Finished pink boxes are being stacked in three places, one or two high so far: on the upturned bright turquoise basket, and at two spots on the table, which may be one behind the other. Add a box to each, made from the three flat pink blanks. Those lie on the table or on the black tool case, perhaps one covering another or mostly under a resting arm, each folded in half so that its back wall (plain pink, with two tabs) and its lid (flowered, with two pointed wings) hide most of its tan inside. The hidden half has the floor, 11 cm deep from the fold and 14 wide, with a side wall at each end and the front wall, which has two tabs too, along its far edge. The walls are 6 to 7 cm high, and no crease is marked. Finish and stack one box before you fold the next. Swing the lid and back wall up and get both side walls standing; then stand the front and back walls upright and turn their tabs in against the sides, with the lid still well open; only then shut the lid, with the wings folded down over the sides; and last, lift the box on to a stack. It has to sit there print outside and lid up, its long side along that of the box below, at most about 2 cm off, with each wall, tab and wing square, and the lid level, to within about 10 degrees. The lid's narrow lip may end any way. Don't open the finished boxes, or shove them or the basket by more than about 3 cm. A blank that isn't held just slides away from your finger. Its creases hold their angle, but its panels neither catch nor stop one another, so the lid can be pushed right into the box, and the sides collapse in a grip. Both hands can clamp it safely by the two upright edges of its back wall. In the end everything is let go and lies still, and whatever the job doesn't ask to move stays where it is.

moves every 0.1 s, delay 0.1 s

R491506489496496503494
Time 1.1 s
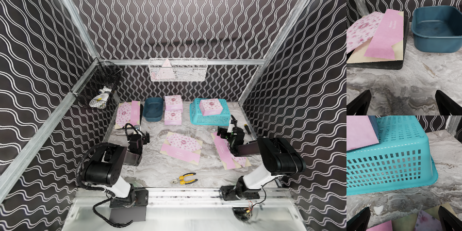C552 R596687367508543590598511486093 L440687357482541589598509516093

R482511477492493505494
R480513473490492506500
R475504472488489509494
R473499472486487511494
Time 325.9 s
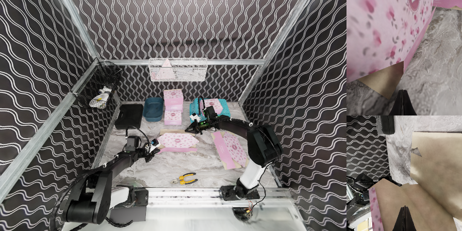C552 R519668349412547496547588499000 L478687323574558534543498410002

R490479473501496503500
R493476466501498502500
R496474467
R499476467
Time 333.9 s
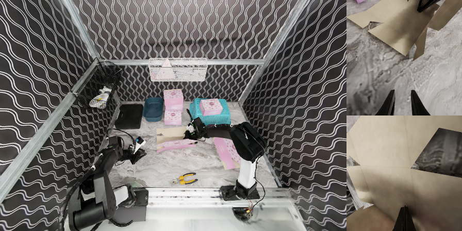C552 R516699347437577507577563494000 L455686319564569534563479425026

R503505495 L491500526481483498500
R503505495 L492501526481483498500
R503505495 L493502525480482498500
R503505495 L500502525480482498500
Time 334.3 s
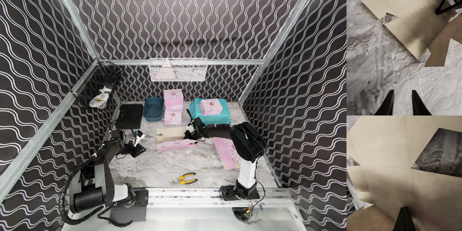C552 R516699347437577507577563494000 L453687326559575529573465441027

R503505495 L506501525480482498500
R503505495 L511501523480482497505
R503505495 L512501523479481497505
R503505495 L512502522479480498500
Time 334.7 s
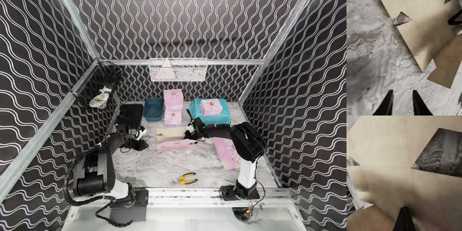C552 R516699347437577507577563494000 L456688332556580521580455461030

R503505495 L512501522479481498500
R503505495 L512501521480481498500
R503505495 L510501519481483498500
R503505495 L508501514484485498500
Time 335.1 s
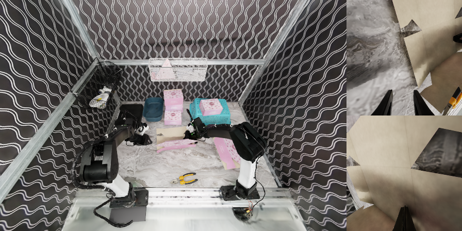C552 R516699347437577507577563494000 L461689338553584514585449484031

R503505495 L507500512487488498500
R503505495 L505500510489490499500
R503505495 L505499511491492499500
R503505495 L505499511492493499500
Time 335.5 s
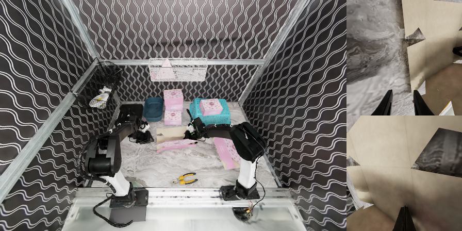C552 R516699347437577507577563494000 L464690341552585509585448500031

R503505495 L505499511493494499500
R503505495 L505500511493494499500
R503505495 L503500509495495499500
R503505495 L502499506497497499500
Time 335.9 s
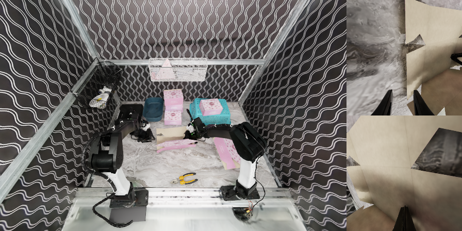C552 R516699347437577507577563494000 L465690343552585506585448508031

R503505495 L500499504
R503505495 L500498504
R503505495 L500498505
R503505495 L500498505
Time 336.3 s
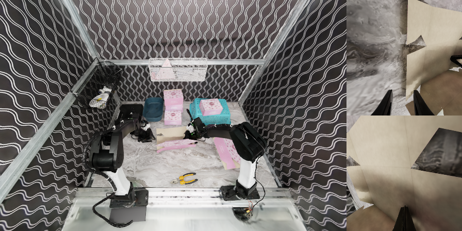C552 R516699347437577507577563494000 L466690343552585505585448511031

R503505495 L500499505
R503505495 L500500503
R503505495
R503505495
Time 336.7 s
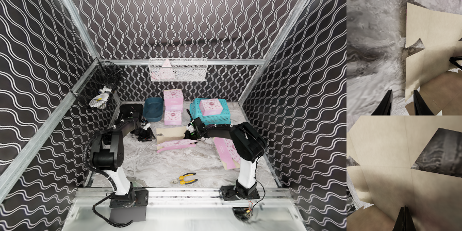C552 R516699347437577507577563494000 L466690344552585505585448511031

R503505495
R503505495
R503505495 L507511504
R503505495 L513523508500502499500
R503505495 L517525506
R503505495 L519520503
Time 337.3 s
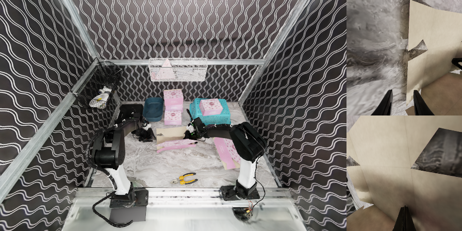C552 R516699347437577507577563494000 L467694345552586503585448511031

R503505495 L522508503
R503505495 L525504502
R503505495 L517504498500499506500
R503505495 L508504494498498513500
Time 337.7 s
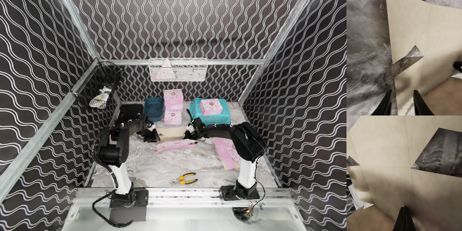C552 R516699347437577507577563494000 L475697346552585503585448509031

R503505495 L502499494497498519496
R503505495 L501491496497498523500
R503505495 L505484500498498525492
R503505495 L507483501498498526495
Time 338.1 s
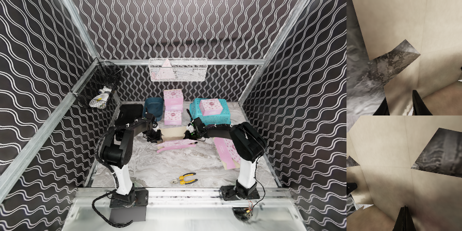C552 R516699347437577507577563494000 L479697344538592500592462509027

R503505495 L507487499497497527493
R503505495 L506493497495497528495
R502499493498494498500 L500501496494496526488
R502493490498488498500 L495503496494496524491
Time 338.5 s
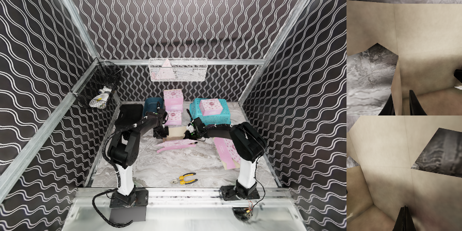C552 R516699347437577507577563494000 L486691347518598500598482507017

R498485493499483499500 L492503497496496518487
R496477497499480499500 L492502499497496512491
R496468508500484501500 L493501499498497507500
R497458517502489503500 L494500499499498505500
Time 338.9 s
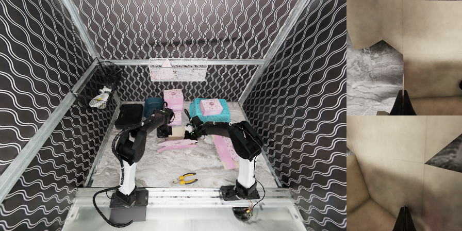C552 R516699345440580495580560501000 L487691347504600497599496510002

R504453516503494505500 L495500493500500505500
R511453514504497505500 L496500488500501505500
R522462505504499505500 L497500482500502504499
R527463500506500506500 L497500476500502504499
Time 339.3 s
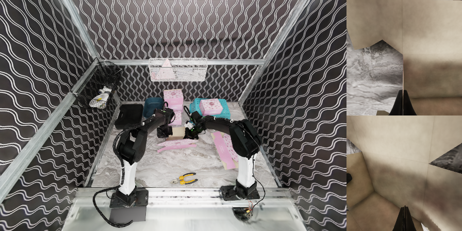C552 R519694346443581489582558503000 L487691347503600497599498510002

R531463498508500508500 L495500475499502503499
R533465498509499508500 L495500477499502503499
R534470506509498506530 L495500484
R534473511510497503530 L495500487
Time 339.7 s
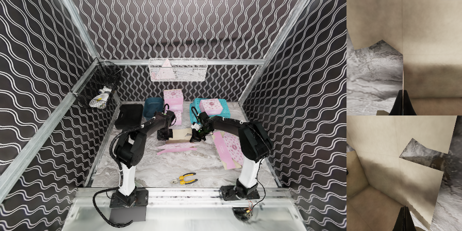C552 R531692342443582489582557499005 L487691342502600498600498508002

R531475513510497502521 L495500490
R525476511510496501500 L495499490
R512482513510496502500 L495500490
R501486516510497503500 L495499490
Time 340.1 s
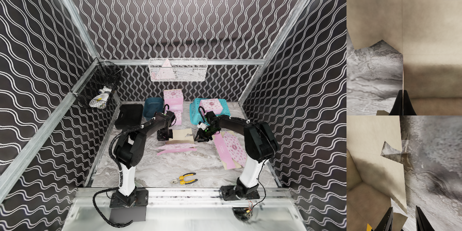C552 R541691343445583489583555500030 L487691341502600497600498508002

R494488519509498503500 L495500492
R493491521509498504500 L496500495
R492492519509498504500 L496500497
R491491518510498504500 L496499498
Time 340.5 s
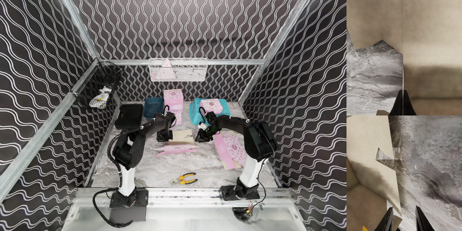C552 R542693343446583488584554500030 L487691340501600497600499507002

R490488517511499504500 L497499498
R490490514510499504500 L497499499
R492492511508499504500 L498500499
R494491511507500504500
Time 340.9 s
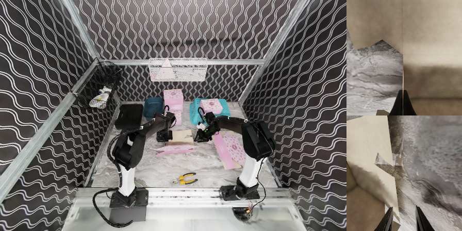C552 R541695344446583489584555503030 L486691339500600497600500507002

R494489513507500504500
R494488513507500504500
R495487513507500504500
R495487512506500504500
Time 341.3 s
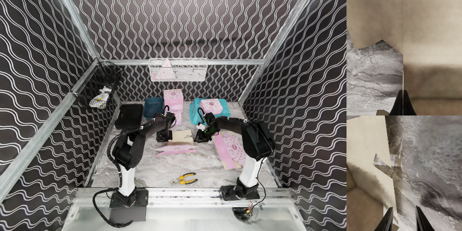C552 R540696344446583490584555503030 L486691339500600497600501507002

R495487511506500503500
R495487510506500503500
R496488509505500503500
R496488508504500503500
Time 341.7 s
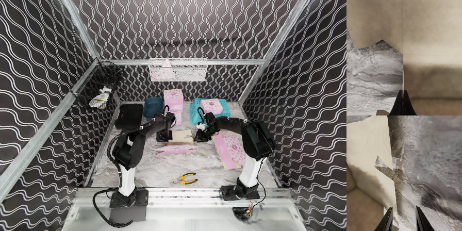C552 R540695345445583492583555504030 L486691339500600497600501507002

R497488507504500502500
R497489506503500502500
R498491504503500502500
R499495502
